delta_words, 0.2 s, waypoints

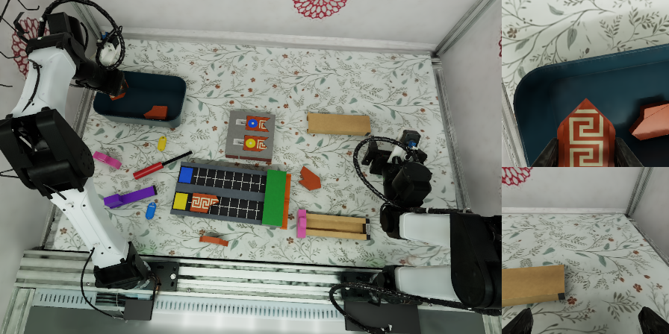R 388 706 320, 19 30 93, 98 -7 -18, 92. L -370 700 488, 9 94 33, 96 1 -28, 45. Camera 800, 2 94 34, 100 -2 0

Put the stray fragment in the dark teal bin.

R right 0 L right 1 down 9 tipaway 0 close 15
